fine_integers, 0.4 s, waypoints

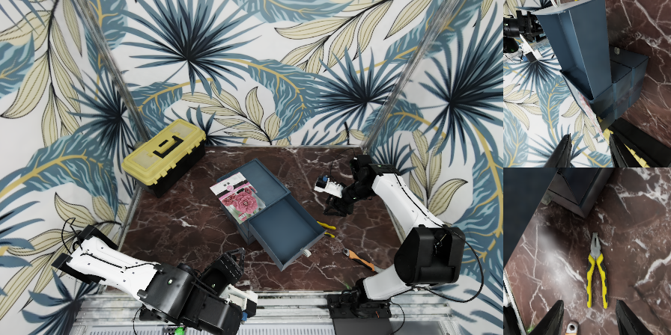R 289 -228 166, 6 46 -89, 91 -39 -14, 52. L 81 92 280, 73 -47 -49, -17 58 -80, 34. Camera -114 62 894, 63 -2 -78, -1 -100 1
28870,-22802,16552,-23163,-14665,-4285,5204,8119,9179,28012,-6649,21621,-10057,3441

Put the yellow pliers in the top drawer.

29837,-22501,8511,-23703,-16270,-4876,5684,8100,9154,28019,-6641,21637,-10061,3348
